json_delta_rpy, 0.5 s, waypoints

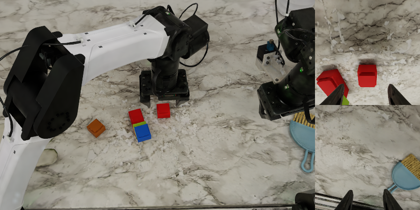R 215 -253 127, 15 4 -99, 28 -96 0, 48. L 286 -22 50, -1 1 -100, 4 -100 -1, 62. Camera -115 1 697, 52 -1 -86, -2 -100 0

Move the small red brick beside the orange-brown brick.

{"right": {"position": {"x": 0.0, "y": 0.1, "z": 0.0}, "rotation": {"roll": 0.0, "pitch": -0.1, "yaw": 0.0}}, "left": {"position": {"x": -4.0, "y": -1.1, "z": -31.0}, "rotation": {"roll": -0.2, "pitch": -0.2, "yaw": 1.3}}}
